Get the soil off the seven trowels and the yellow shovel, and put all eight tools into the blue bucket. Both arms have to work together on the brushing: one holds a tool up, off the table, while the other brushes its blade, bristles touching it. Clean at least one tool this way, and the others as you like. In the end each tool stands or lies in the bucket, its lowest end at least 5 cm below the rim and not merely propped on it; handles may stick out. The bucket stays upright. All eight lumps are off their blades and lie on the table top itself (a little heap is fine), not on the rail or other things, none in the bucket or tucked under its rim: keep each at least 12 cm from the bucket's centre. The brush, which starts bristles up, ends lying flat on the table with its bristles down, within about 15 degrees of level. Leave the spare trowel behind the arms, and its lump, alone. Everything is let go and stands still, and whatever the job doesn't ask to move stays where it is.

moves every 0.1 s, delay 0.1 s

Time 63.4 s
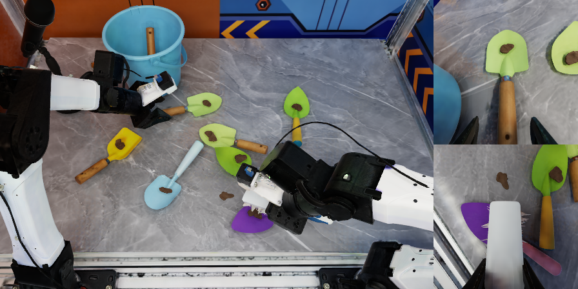C557 R530660316475592529545485588032 L467673391562568539537519409055

L501514500
L500513498
L500514496
L500513495497499501500
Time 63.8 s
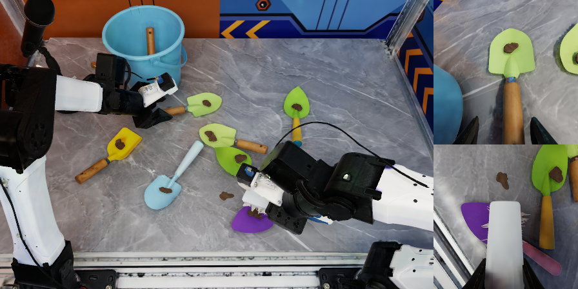C557 R530660316475592529545485588032 L468674392562567541537521409055

L500512494497499501500
L500511493497499501500
L501509493497499501500
L501509493497499501500
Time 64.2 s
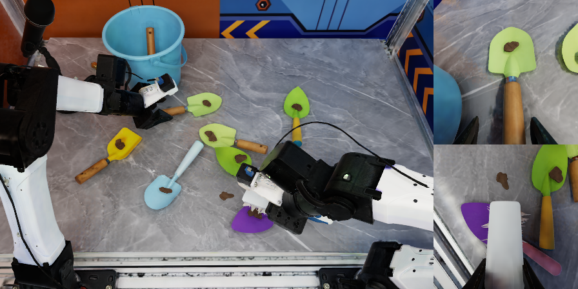C557 R530660316475592529545485588032 L468675393562567541537521409055

L500509493497499501500
L500508494497499501500
L500506496498499501500
L500504498
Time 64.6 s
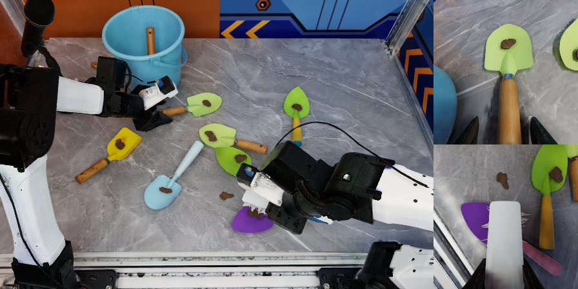C557 R530660316475592529545485588032 L468677391562568540537520409055

L500503499
hold
hold
hold
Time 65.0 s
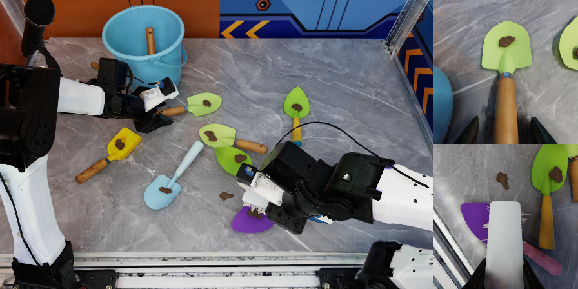C557 R530660316475592529545485588032 L468677391561569540537519409055

hold
L500500500500500500460
L500500500500500500460
L500500500500500500465
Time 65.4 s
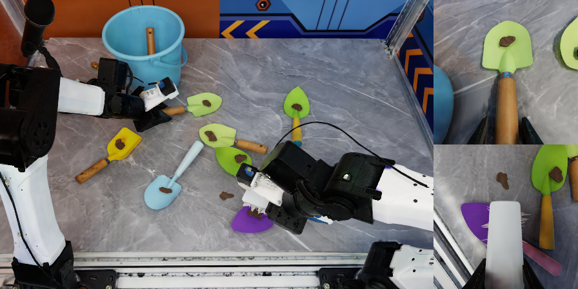C557 R530660316475592529545485588032 L468677391561569540537519409021

L500500500500500500479
L500500500500500500480
L500500500500500500480
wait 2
R501497511498502500490 L499493499
R502493521496505499490 L498488498
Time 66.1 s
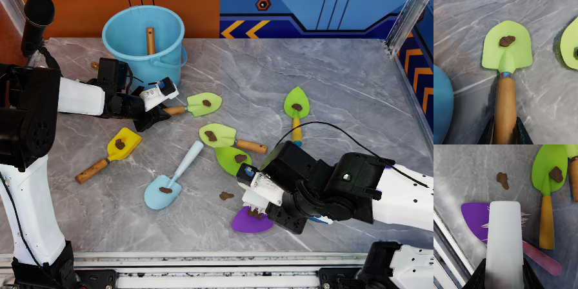C557 R530660317475592529546485587032 L468677391561569540537519409021

R506489541492508498490 L495468496500499500490
R509490552487508497490 L491449494500498500490
R515494559485508497490 L498441492500499502490
R516499558483505499490 L508439495503500504490
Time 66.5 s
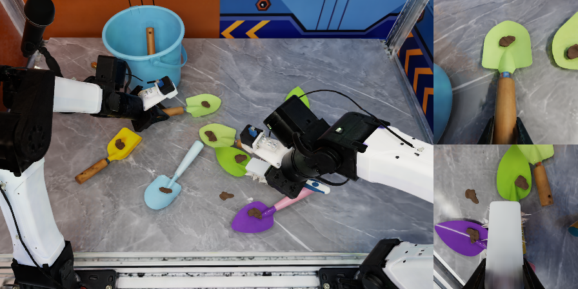C557 R533654338480594527561491579032 L467671388560571538538517409021

R516503554482503500490 L529454493503503509490
R514505553482502501490 L547469487502506513490
R511506548482501502490 L560479481503508517490
R509507542482500503490 L561481482505508519490
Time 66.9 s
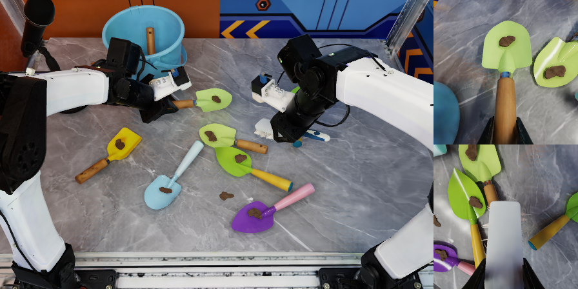C557 R538652362481597518569500572032 L481664383554577534528522406021

R506508523484499502490 L542481491506504516490
R504509507486498502490 L524484500505500512490
R500509490488497501490 L504491505503497507490
R499509485490497501490 L494495508501496505490
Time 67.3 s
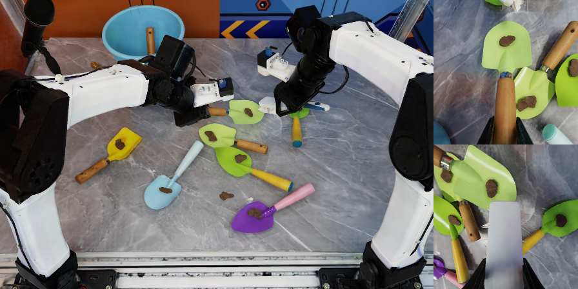C557 R541652373480597511570506571032 L495661378546582534517529406021

R498510485491497501490 L495493507502497502490
R498510487492497500490 L498490507502498500490
R498510488493498500490 L500487508503498499490
R498510489493498500490 L500487508503499499490
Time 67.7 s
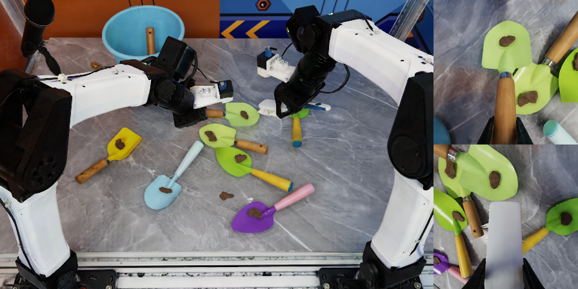C557 R541652372479597509570508571032 L493662378543584534518529406021

R498509491494498500490 L501488507503499499490
R498506493496499500490 L501490506
R499503496 L500494503
R499500498 L499496502
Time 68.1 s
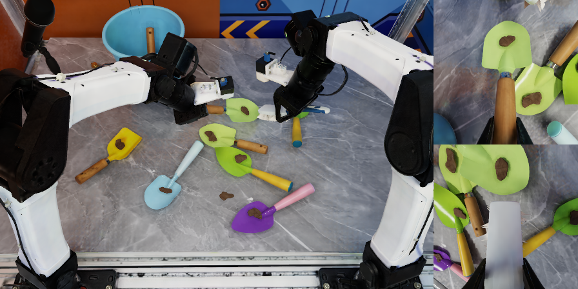C557 R540654370479598505569511571032 L494660379543583535518530407021

L499496501
L499496501
L500496501
L501497500
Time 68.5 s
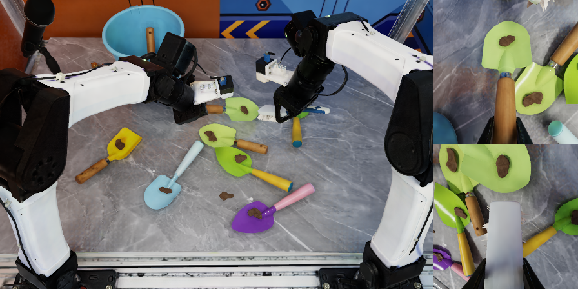C557 R540654370479598504569512571032 L493660380543583536519531407021

L501496500
L500497500
L500497500
L500497500
L500498500
L500498500
L500498500
L500498500
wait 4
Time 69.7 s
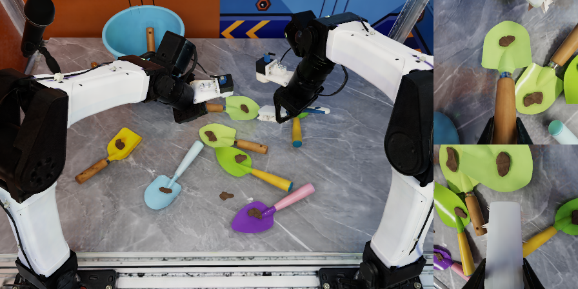C557 R540655370479598504569512571032 L493659380543583536519531407021

hold
R490497511500499500490
R480495522
R469493534500500501490
R463494538
R465502532
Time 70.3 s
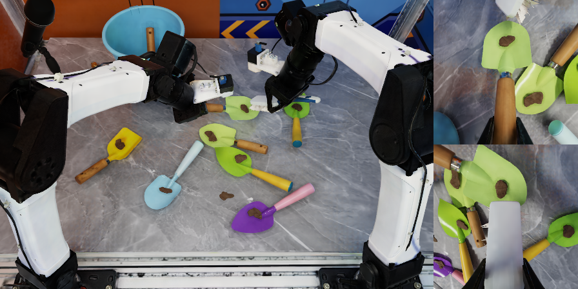C557 R532652380478597507568511573032 L493659380543583536519531407021

R469509526497501500490
R481519511496501499490
R490524502496501499490
R496518497497501499490
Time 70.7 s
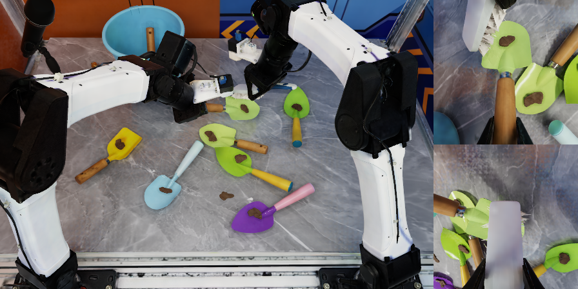C557 R525655386478597505568512572032 L493659380543583536519531407021

R498512499
R497506503
R496505503
R496505503
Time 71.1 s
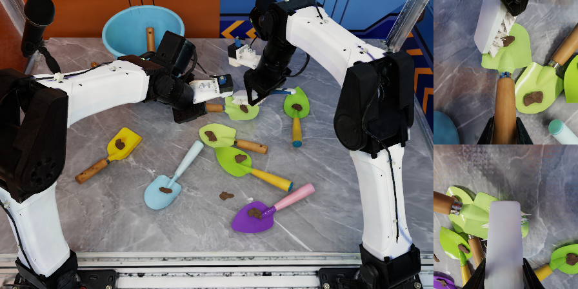C557 R525657385479598503569513571032 L493659380543583536519531407021

R496505503
R500507500
R503509496
R508511490 L502500499
R512507487 L504498500
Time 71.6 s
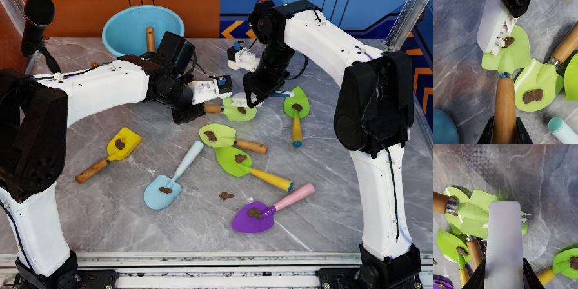C557 R524661384476597502568515572032 L492661379541585535519529406021

R519501485 L506495504502501497490
R522501482 L506494506503501497490
R526502479499500497490 L504494507503500497490
R528503477498499496490 L502494509504499498490
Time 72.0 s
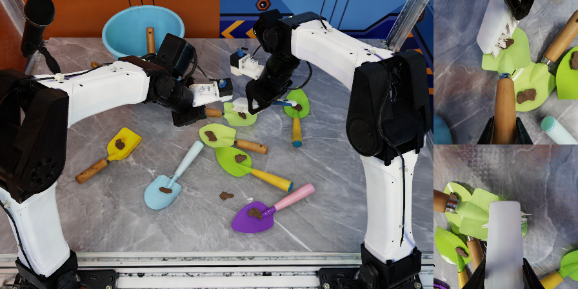C557 R526661381474596507568513572032 L493661377543584532517527405021

R530505474496499496490 L500495510504498499490
R532508470495499495490 L498496510504497500490
R534511466493499494490 L496497510504497501490
R530509470495499495490 L497499504
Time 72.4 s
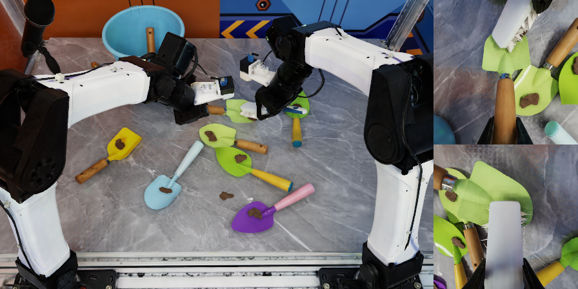C557 R533663376474596506569514571032 L493660380543583536518531407021

R529502472497498496490
R529494475500498497490 L499504493496500501490
R535478477504498498490 L497509488494501503490
R539467476505498499490 L496510487493501503490
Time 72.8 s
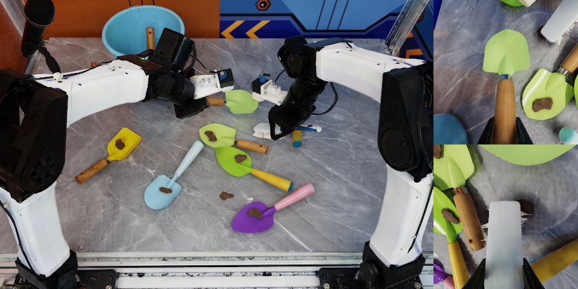C557 R541667365478597499569516570032 L494657383545579541521535409021

R538465476505498499490 L497509487494501503490
R535468475503498499490 L498508489495501502490
R523480480501497498490 L499505492496501502490
R514490486499497498490 L499504495
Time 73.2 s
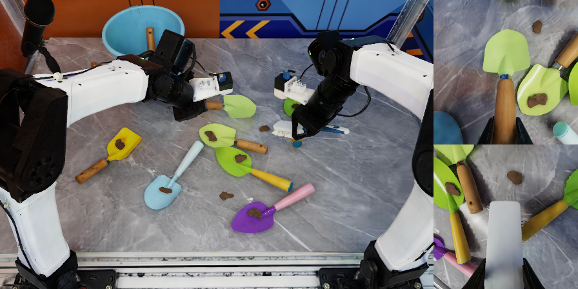C557 R551657360477597505570513570032 L493659381543582537520532407021

R507495491499497498490 L500502497
R506497493
R506496494
R506496494 L502499501
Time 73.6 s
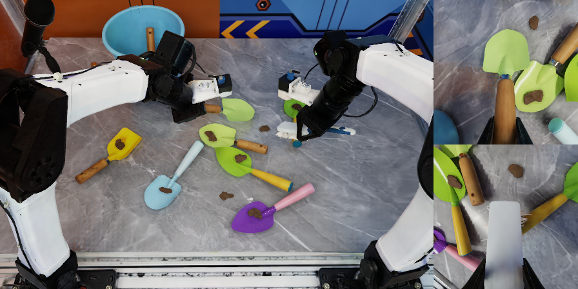C557 R552657359477597504569514571032 L492660380542583536519530407021

R505496496 L501499501
R504496498
R503496499
R502498500
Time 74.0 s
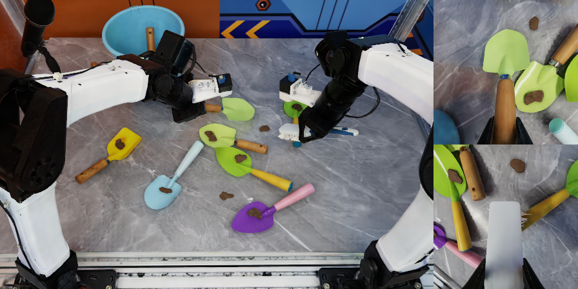C557 R553656358478598503568513572032 L493659380542583536519530407021

hold
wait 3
L497491500
L494482499501499500490
L485460501504499504490
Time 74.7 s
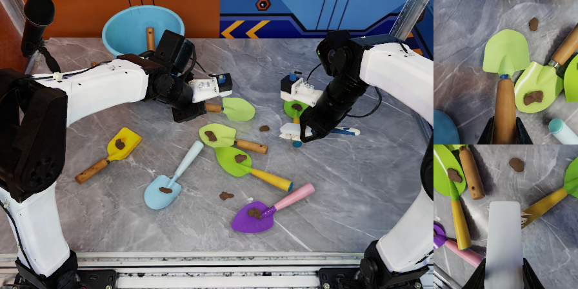C557 R553656358478598503568513572032 L493658380543583536519530407021

L476439502508500508490
L466423509514501514490
L458421513517501520490
L453429513517501525490
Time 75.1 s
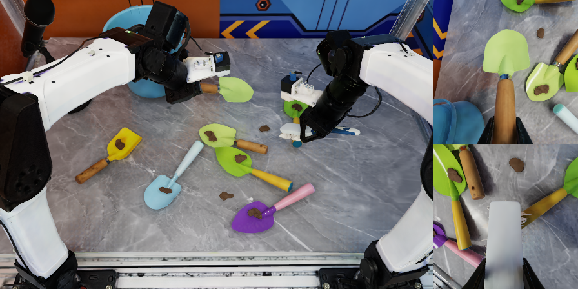C557 R553656358478598503568513572032 L488635384539579547516544412021

L451439511515502529490
L450444509514502531490
L450443509514502531490
L450445511514501532490
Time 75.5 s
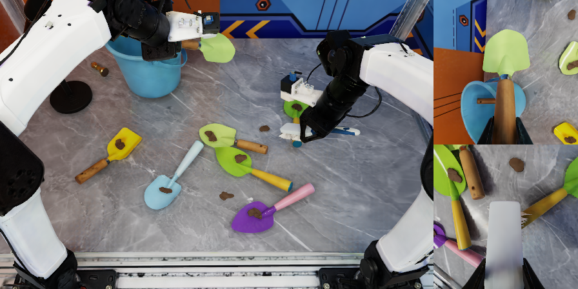C557 R553656358478598503568513572032 L478609389525574563502564424021

L450449514514501533490
L446465520513499537490
L442478524512496541490
L445500527507495542490
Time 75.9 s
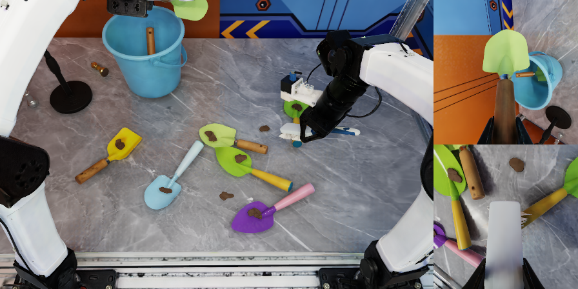C557 R553656358478598503568513572032 L465588394508563577482577439021

L451513529503494541490
L464535531496498538490
L475552533490501536490
L486573531483504532490
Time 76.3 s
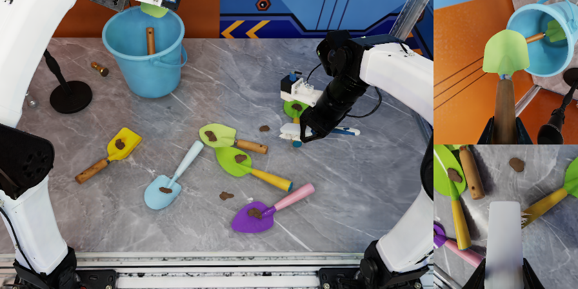C557 R553656358478598503568513572032 L454592401486561578457567440021

L494586528478506529490
L497586523476507525490
L498580518477507523490
L496561511481505519490
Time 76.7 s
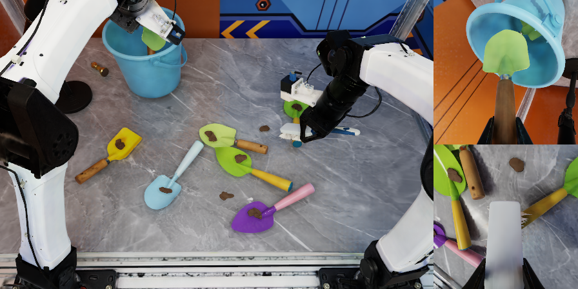C557 R553656358478598503568513572032 L455618410477573564439541432021

L494544507485504515490
L493527502490502512490
L492519500493501510490
L491516498494500509490
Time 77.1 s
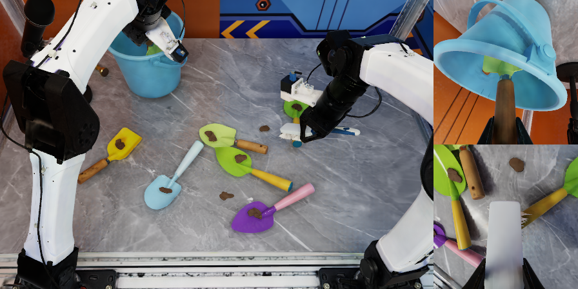C557 R553656358478598503568513572032 L456627412475577558433530432021

L491514498495499508490
L492514499495499507490
L492514498496499507490
L492514498496498507490
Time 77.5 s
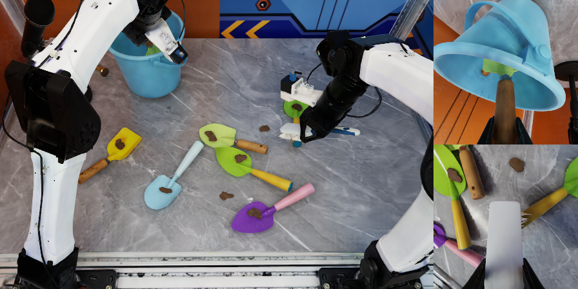C557 R553656358478598503568513572032 L456627412475577558432528432021

L491514498496498507490
L492514498496498506490
L494512498496499504490
L497508498497500503490
